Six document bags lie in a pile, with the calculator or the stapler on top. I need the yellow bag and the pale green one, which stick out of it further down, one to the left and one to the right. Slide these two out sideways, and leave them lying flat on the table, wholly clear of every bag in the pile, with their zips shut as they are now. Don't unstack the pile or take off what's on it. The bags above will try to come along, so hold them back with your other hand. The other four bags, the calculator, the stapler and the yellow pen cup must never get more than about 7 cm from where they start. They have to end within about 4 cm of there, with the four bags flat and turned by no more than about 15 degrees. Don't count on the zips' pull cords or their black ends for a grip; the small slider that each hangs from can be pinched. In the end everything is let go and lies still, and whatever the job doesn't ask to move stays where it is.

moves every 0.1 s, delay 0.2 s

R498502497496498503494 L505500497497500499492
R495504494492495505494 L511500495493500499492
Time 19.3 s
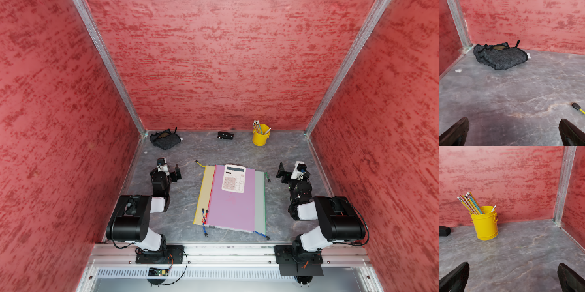C552 R595694370509502600599505490091 L434706376489530595599496513091

R491508488487492509492 L519499490489499498487
R488514484483489513495 L526496488487499497491
R486525482478488515492 L527496487484498497487
R484533480474486516494 L526501485481496497491
R482535480472486516491 L524507482479495497487
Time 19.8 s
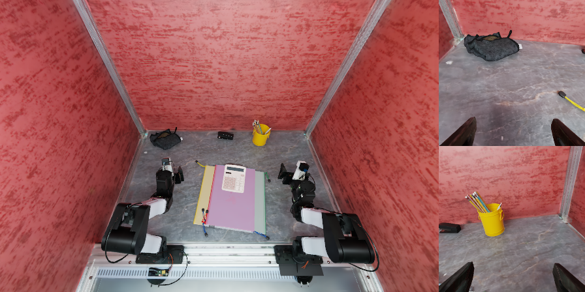C552 R593692367503509600599511496080 L442706373492539592599495510074

R481532480473485517494 L523509480478495498491
R480526481474485517492 L522509478478494498487
R480523481475485517494 L522506478479494498491
R479521480476485517491 L522504478480494498487
R479519480477485517494 L522505478480494498491
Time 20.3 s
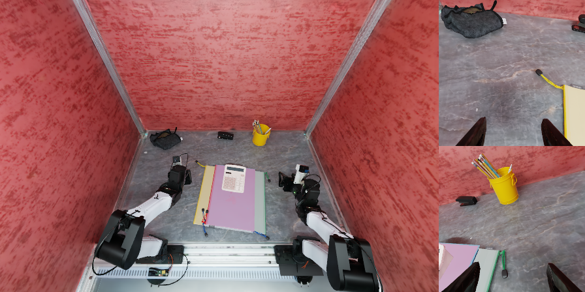C552 R589702360484537592595529505067 L456707367495560580599494511053

R479518479478485518492 L522508478479494499487
R479516480478485518495 L522511477478495499491
R479517480478485518492 L522511477478495500487
R479516480478484517494 L522510477479495499491
R480516481479484517491 L525509477479496499487
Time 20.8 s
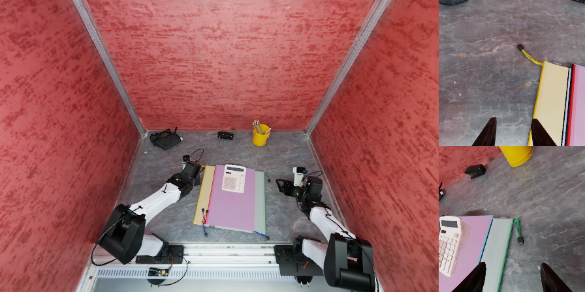C552 R583710353462555575586550507054 L468708361497577564599493513032

R481515481480484517494 L526510476479496498491
R481515482481484517492 L526510476479496498488
R481514482482484517495 L526511476478497498492
R482514484482484518492 L526512476478497498487
R483514485482485518494 L526513476478497498492
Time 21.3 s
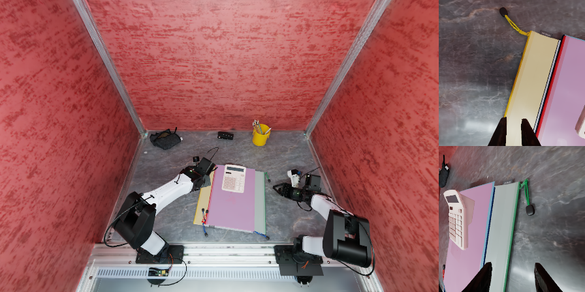C552 R578719347441563550574567503041 L481711355498589545598494516011

R487506488488489514500 L516510480484497499500
R488504489489490513500 L514511482485498500500
R490503491490491513500 L512510484486498500500
R491506493489491513500 L515510487486498500500
R493502492491494511500 L510508488489499500500
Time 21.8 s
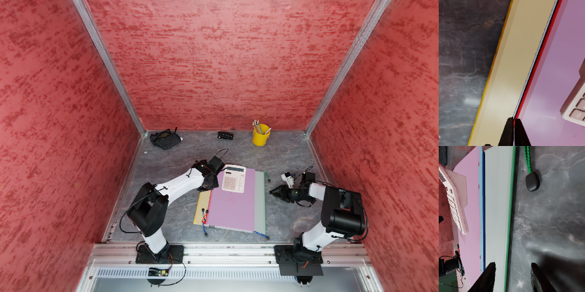C552 R574726344426561528564577498035 L490715350501596526598494519000

R493503490492495509500 L506507489489499500500
R494506489491495507500 L504506490490499500500
R495507490490495507500 L505507492490499500500
R496509489489495505500 L504508492490499501500
R497510488490496503500 L503506493491499501500
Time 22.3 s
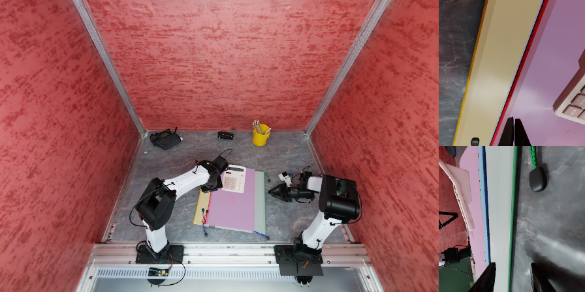C552 R572727345418554519554584498034 L495718348503599515598494520000

R498512488492497501500 L502505494491499501500
R498513488493497500500 L501506494490499501500
R498515488493498499500 L500506493490499501500
R499515488493498498500 L498505494492499501500
R500515488493498497500 L495502494494499502500
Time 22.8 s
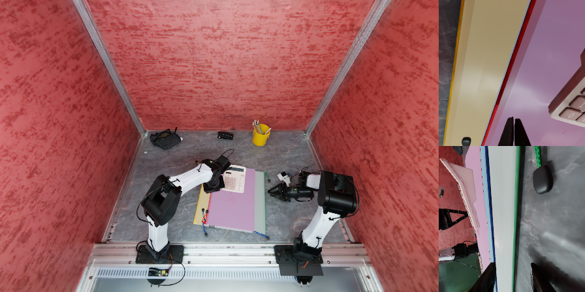C552 R571727345414548516548587496034 L498721347505600507598494520000

R501515489493498496500 L495500496495499502500
R501515488493498496500 L495500497496499502500
R501515488493498496500 L495499498497499502500
R501515489493498496500 L494500498497499502500
R501515488493498496500 L494500498497499502500
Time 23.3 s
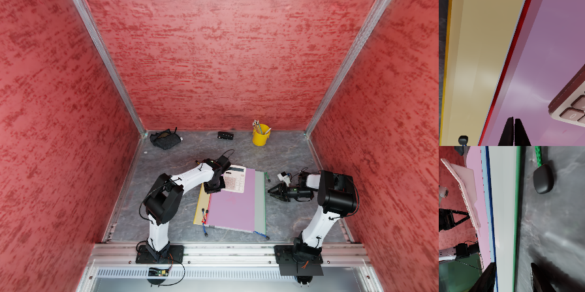C552 R571727345414548516548588496034 L499722346506600504598494520000

R501515488493498496500 L496500499498499502500
R501515488493498496500 L498501498
R501515488493498496500
R501515488493498496500
R501515488493498496500
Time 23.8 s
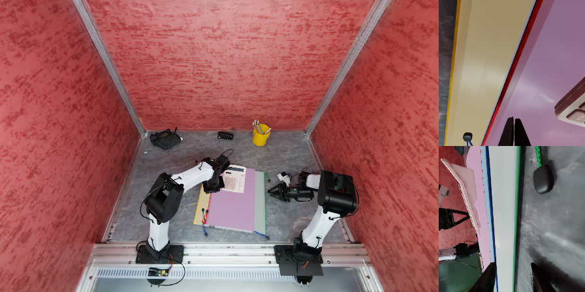C552 R571727345414548516548588496034 L497722345504600501598496521000

R501515488493498496500
R496510495493498499500 L500507497
R491506502494498502500 L500514494
R486506503494498502500 L499520494
R483507501495498501500 L499523495
R483507499495499499500 L501516499
R484507498495500499500 L501513499
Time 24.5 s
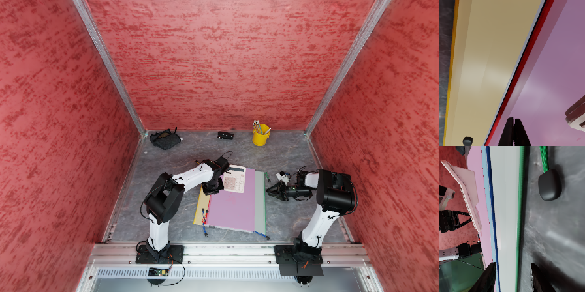C552 R568727346412546514546589495034 L496725344503600500598497522000

R484507497495500498500 L501513498
R483507497496500498500 L501512498
R487507497496499497500 L500512498
R487508496496499497500 L500512498
R487508496496499497500 L501512497
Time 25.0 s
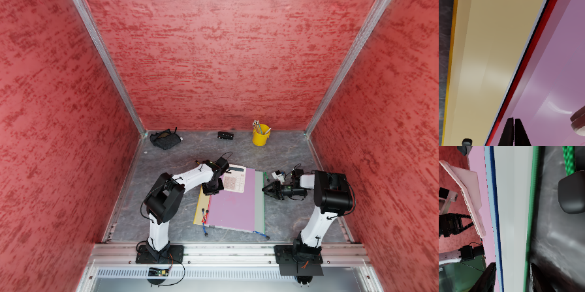C552 R563727348412545514545589494033 L496725344503600501597497522000

R486508495497499497500 L501512497
R486508494497498498500 L501512497
R490505494496499498500 L501512497
R495502493496499497500 L501512498
R497501493496499497500 L501512497
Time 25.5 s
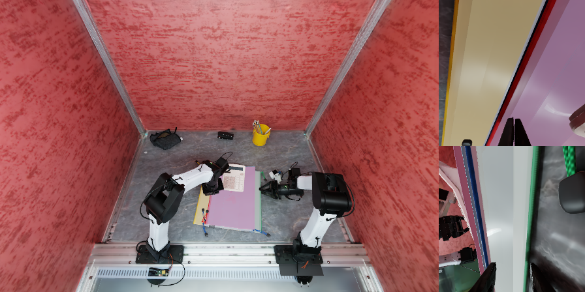C552 R559727349412545514544589494033 L496726344503600501597496522000

R497501492497498497466 L501512497
R497501493497498498466 L501512497
R495498493497498500487 L501512497
R495496494498498501500 L501512497
R496497494 L500512497
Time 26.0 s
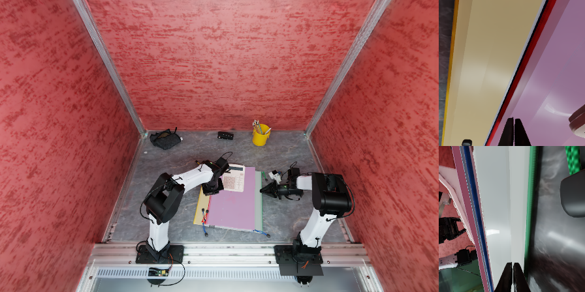C552 R559728348414548514548588493000 L496726344503600501597496522000

R498496496 L501512497
R499496497 L501512497
R499497499 L501512497
R499498500 L500512497
L500512497
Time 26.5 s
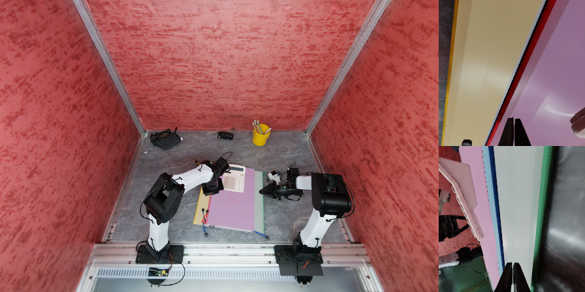C552 R559727347413548512548587491000 L496726344503600501597496522000

L501512497
L501512497
L500512497
L501512497
L501512497
L500512497
L501512497
L501512497
L500512497
R505496498500500502534 L500512497
R510492495500499502534 L501512497
R516494494500499502522 L501512497
R523500494 L500512497
R522505494 L500512497
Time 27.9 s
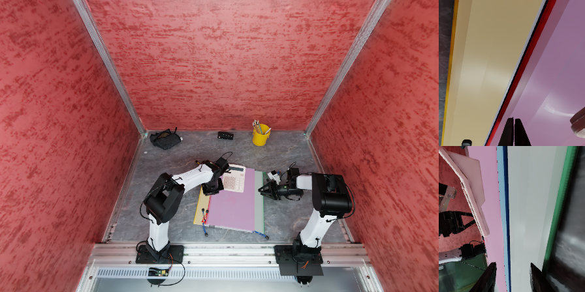C552 R559725346412546511545589494033 L496726344504600501597496522000

R518510493497500500500 L500512497
R511516492496500500500 L500512497
R507517493495500500500 L500512497
R501515495496500500500 L501512497
R498514497496500500500 L500512497
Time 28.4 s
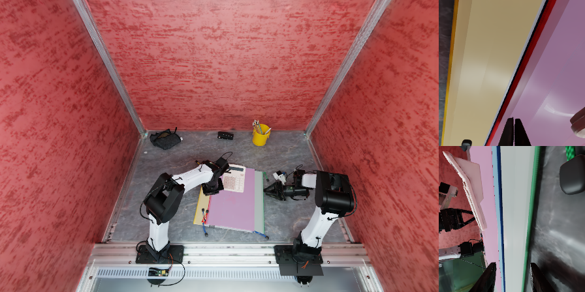C552 R565725346412545512545589496033 L496726344504600501597496522000

R493512498496501499500 L500512497
R490511498495501500500 L500512497
R486511497494501499500 L500512497
R488511498495501497500 L500512497
R489511498496501497500 L500512497
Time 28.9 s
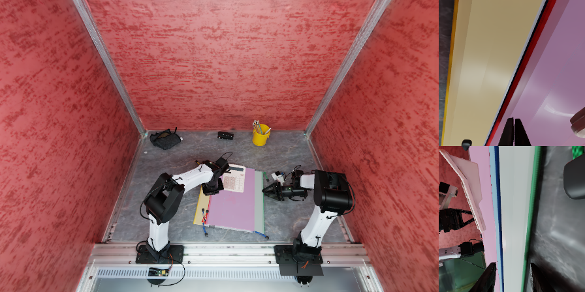C552 R563727346411543512543590496033 L496726344504600501597496522000

R491511497496500496500 L501512497
R492511497496500496500 L501512497
R493511497496501496500 L500512497
R491511497496501496500 L500512497
R491511497496500496500 L501512497
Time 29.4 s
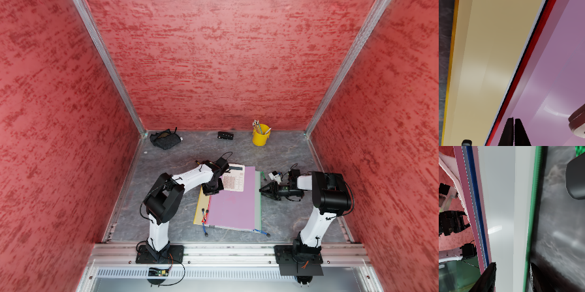C552 R559727347410543513542590495033 L496726344504600501597496522000

R494511497496500496500 L501512497
R498511497496501496500 L501512497
R500511496496501496500 L501512497
R501511496496501496500 L500512497
R501511495496501496500 L501512497
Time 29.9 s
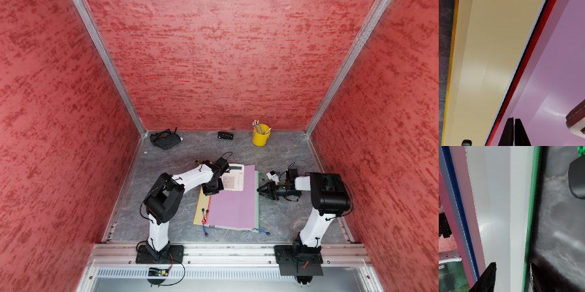C552 R556727347410543512542591495033 L496726344504600502597496522000

R501511495496501496500 L501512497
R501511496497500496500 L501512497
R501510496497500496500 L501512497
R501510496497500496500 L501512497
R501510496497500496500 L501512497
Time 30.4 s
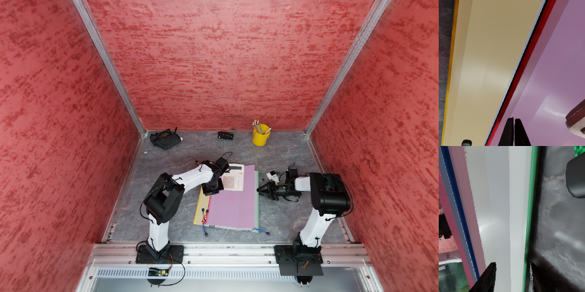C552 R556727347410542513542591495033 L496726344504600502597496522000

R501510496497500496500 L501512497
R501510496497500496500 L500512497
R501510496497500496500 L501512497
R501510496497500496500 L501512497
R501510496497500496500 L501512497
R501510496497500496500 L500512497
R501510496497500496500 L501512497
R501504498497500498500 L501512497
R500498500498500500500 L501512497
R501494500498500505500 L501512497
R502490500499500510500 L501512497
R502487500500500515500 L500512497
R503483500500500520500 L500512497
R502480500500500523500 L501512497
R502477501501500523500 L501512497
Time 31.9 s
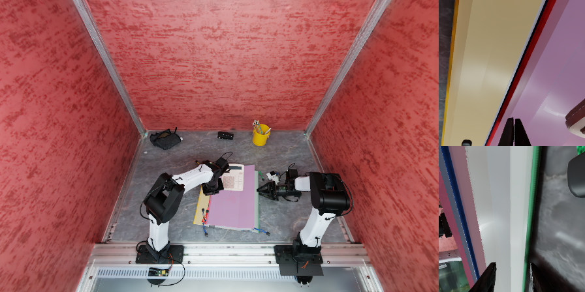C552 R556727347409539512539592495033 L496726344504600502597496522000

R501479501502500519500 L500512497
R501482502501501515500 L501512497
R501485502501501512500 L501512497
R502486503500501510500 L501512497
R502488504501501508500 L500512497
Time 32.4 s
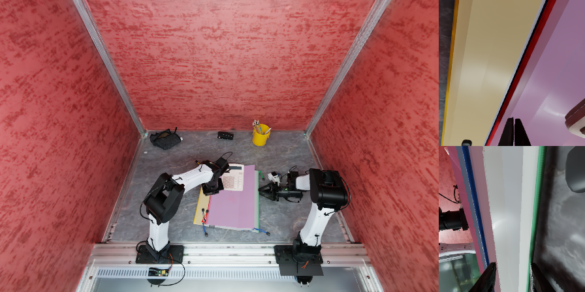C552 R557724346404526512526597496033 L496726344504600502597496522000

R503488506501502508500 L500512497
R502490505502502506500 L500512497
R502493504501502505500 L501512497
R502496504501501503500 L501512497
R502498503 L500512497
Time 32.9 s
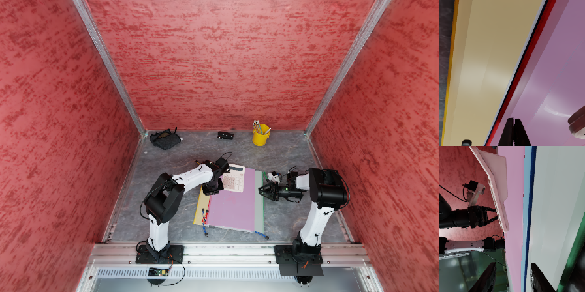C552 R556722346403520511520598496033 L496726344504600502597496522000

R501500502 L500512497
L501512497
L501512497
L500512497
R500499499498501495492 L500506497
R499497499497502490492 L501500497
R498495498495504483487 L501489497
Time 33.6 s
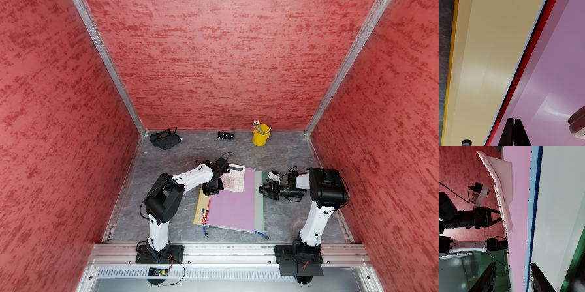C552 R557721347402517512517598496032 L496726344504600502597496522000

R496493500495505477491 L501478497
R494496502494506474487 L495474499500502495514
R493500502492507472491 L488472500500503491508
R494505501490508471486 L481474499501506484509
R495507500490509471491 L475476501501508479500
